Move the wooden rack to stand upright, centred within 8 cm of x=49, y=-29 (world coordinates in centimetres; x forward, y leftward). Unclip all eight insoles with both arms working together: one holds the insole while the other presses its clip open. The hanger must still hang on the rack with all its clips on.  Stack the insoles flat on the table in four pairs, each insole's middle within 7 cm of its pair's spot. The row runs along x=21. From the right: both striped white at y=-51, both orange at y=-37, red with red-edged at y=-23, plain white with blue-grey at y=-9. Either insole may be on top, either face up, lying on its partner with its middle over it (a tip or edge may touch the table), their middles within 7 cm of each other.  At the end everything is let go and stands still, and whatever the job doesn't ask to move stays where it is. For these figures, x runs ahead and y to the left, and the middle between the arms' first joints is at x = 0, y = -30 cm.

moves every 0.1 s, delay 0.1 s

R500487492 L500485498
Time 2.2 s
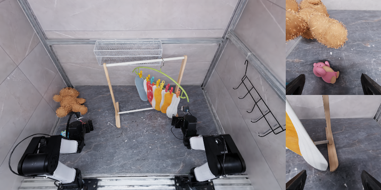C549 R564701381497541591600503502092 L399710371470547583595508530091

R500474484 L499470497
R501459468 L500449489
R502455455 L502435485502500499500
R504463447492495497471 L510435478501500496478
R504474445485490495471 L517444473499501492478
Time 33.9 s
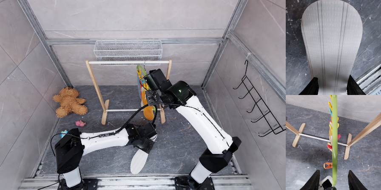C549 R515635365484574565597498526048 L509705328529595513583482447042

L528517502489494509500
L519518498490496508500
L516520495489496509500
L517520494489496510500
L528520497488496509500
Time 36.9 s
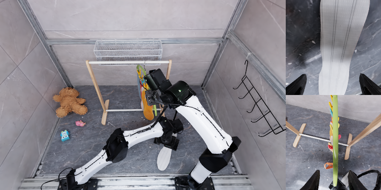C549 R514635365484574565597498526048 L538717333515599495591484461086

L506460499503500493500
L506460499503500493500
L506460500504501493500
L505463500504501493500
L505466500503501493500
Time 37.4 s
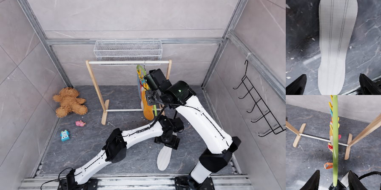C549 R514635365484574565597498526048 L538714333517598495591483461086

L505467500503501493500
L505468501503501493500
L505468501504501493500
L506468501504501493500
L505471501503500494500
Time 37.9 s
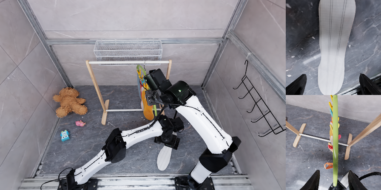C549 R514635365484574565597498526048 L539711333518598495590482461086

L504481501502500496500
L502494501
L500503500
L499505500
L499505500
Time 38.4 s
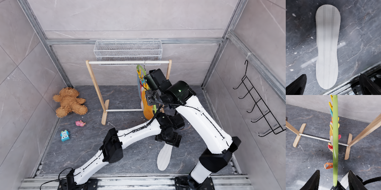C549 R514635365484574565597498526048 L540704333523597498589478460086

L499505500
L500505500
L500505500
L500505500
L500504500
L500504500
L500504500
L486503497503501501500
L473502494506502502500
L461498490508502501500
L466480496513503495500
L472472500516504491500
L473475502517504492500
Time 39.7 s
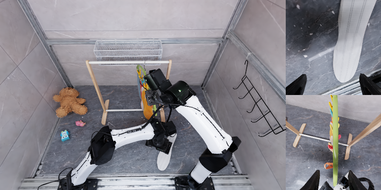C549 R514635365484574565597498526048 L524709326514599498590487459086

L469483501516504495500
L466488500515504497500
L478490503512503497500
L477489503513503496500
L474489503514503496500
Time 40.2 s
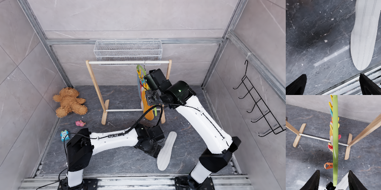C549 R514635365484574565597498526048 L510705323516598510588491454086

L463491499515503497500
L469491507519504494500
L480492517524505489500
L498495529526505485500
L512496537527505483500
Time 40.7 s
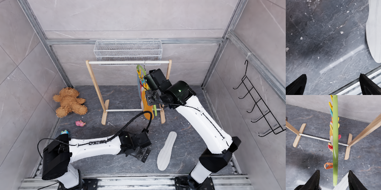C549 R514635365484574565597498526048 L496705322520595525585496448086

L526492544527504480500
L532489548527503478500
L533484551527502477500
L533482552527502477500
L528481550528501479500
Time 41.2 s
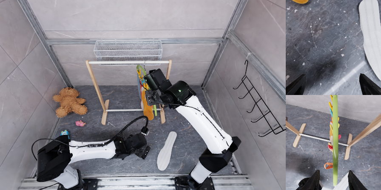C549 R514635365484574565597498526048 L502707333539580546581494442086

L523479548528500480500
L517473545529499480500
L512467544529498479500
L505462541529496480500
L500459538530495480500
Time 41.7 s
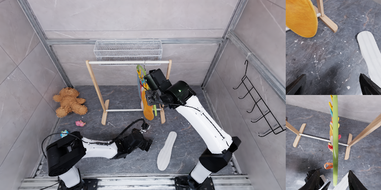C549 R514635365484574565597498526048 L508706347553556563579495439086

L493456534530494481500
L488455531530494482500
L482453526529493483500
L479451522529492483500
L479455516525493485500
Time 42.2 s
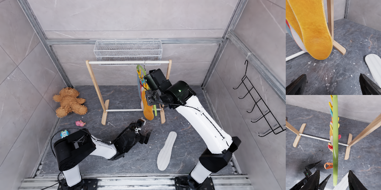C549 R514635365484574565597498526048 L505697358556527578581499442086

L480461512521493487500
L485469508515495490500
L489477505511496493500
L491484504507497495500
L491490503505497497500
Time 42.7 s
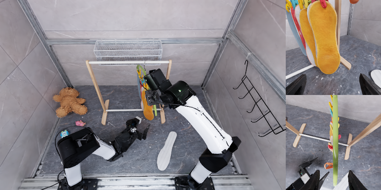C549 R514635365484574565597498526048 L502688361555507583583501445086

L491493503504497498500
L492494503504497498500
L493495502503498498500
L496496502502499498500
L498497501
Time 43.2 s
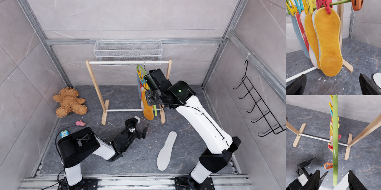C549 R514635365484574565597498526048 L500687361553504585585501447086

L500498500
hold
hold
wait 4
R501512499504499502500 L506498511499501498500
R502523498507499503500 L512494523498502496500
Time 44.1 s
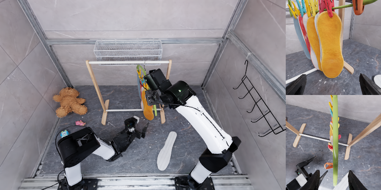C549 R514635365484574565597498526048 L500686362553502585585501447086

R504526497509498504500 L518489535497503494500
R502511500512498507500 L523485540497504492500
R498499504513498508500 L523487533496506493500
R497494505511499506500 L524494529496506496500
R497493505508499504500 L524499527495506497500
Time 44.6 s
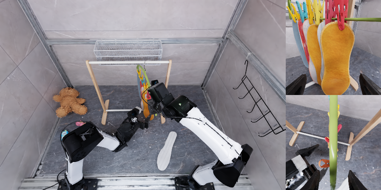C549 R516646363481570569596499527048 L504681375552499585585494448086

R498493503505499502500 L524500526496505498500
R500495500503499501500 L522501524497504499500
R502497499 L516502515497503500500
R502497498 L510501507498503500500
R502498498 L506500503498503500495
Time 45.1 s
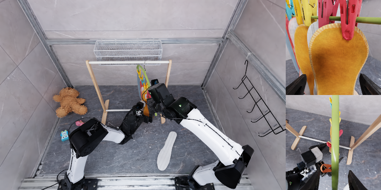C549 R515645365479567571596500528048 L511682384554500584584491446086

R502499498 L505498502499502499495
L505498502499502499492
L504497502499502499492
L504497502499502499492
L503498502500501499492
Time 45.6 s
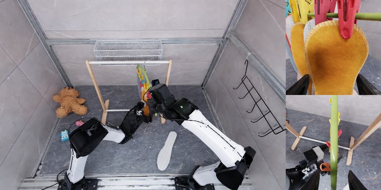C549 R516645364479566572596500528048 L512682384556501583583490445075

L501499501500501500492
L501500500500500500492
L500500500500500500492
L500499500500500500492
L500499500500500500492
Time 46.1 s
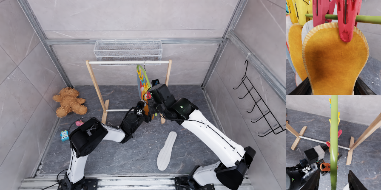C549 R516645364479566572596500528048 L512682385557501582582490444061

L500499500500500500492
L500499500500500500495
L500499500500500500495
L501499495500500500506
L502499490
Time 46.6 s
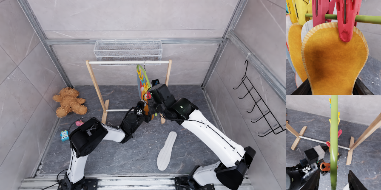C549 R516645364479566572596500528048 L512682385557501582582490444058

L504499485
L503500482
L504500478
L502501478
L501503479
L500503484
